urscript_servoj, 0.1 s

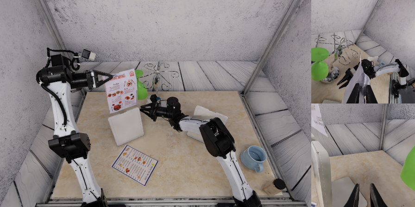R joints 34 142 99 38 -42 -2, 481 139 159, 26 96 -6, 96 -27 -1, 18. L joints 17 124 154 -92 79 32, 428 262 434, 38 -91 -16, -78 -40 48, 8. Camera -131 73 903, 66 -1 -75, -1 -100 0
servoj([0.5849, 2.4742, 1.7210, 0.6684, -0.7325, -0.0325]) # right
rq_move(205) # right
servoj([0.2915, 2.1596, 2.6803, -1.5981, 1.3872, 0.5595]) # left
rq_move(231) # left

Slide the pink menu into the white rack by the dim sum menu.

rq_move(209) # right
servoj([0.3012, 2.1576, 2.6699, -1.6698, 1.4100, 0.6068]) # left
rq_move(255) # left
